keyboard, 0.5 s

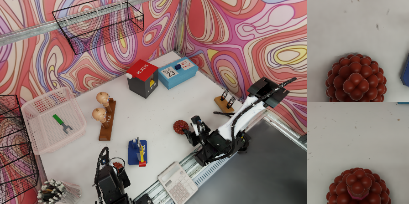R 172 738 362, -50 44 74, 83 -1 56, 51. L -176 718 139, -29 77 57, 89 0 46, 53. Camera 805, -1 81 58, 100 1 0

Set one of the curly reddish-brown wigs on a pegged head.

R> x1 L> r1 x1
